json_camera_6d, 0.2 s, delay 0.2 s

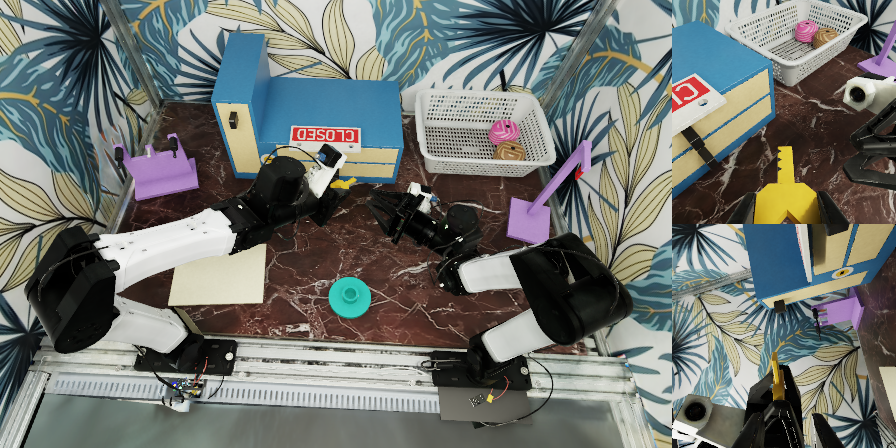R 78 -51 804, -82 -52 23, -20 65 73, 26. L 6 -74 795, 67 -30 68, 68 63 -38, 32. Camera 848, 2 -52 -86
{"right": {"position": [0.078, -0.051, 0.804], "rotation": [0.532, -0.554, 0.641, -0.205, 0.650, 0.732], "gripper": 0.026}, "left": {"position": [0.006, -0.074, 0.795], "rotation": [0.313, -0.714, -0.627, 0.675, 0.631, -0.382], "gripper": 0.032}}

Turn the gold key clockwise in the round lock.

{"right": {"position": [0.080, -0.046, 0.803], "rotation": [0.528, -0.553, 0.645, -0.205, 0.654, 0.728], "gripper": 0.026}, "left": {"position": [-0.049, -0.087, 0.838], "rotation": [0.192, -0.711, -0.676, 0.843, 0.473, -0.257], "gripper": 0.000}}
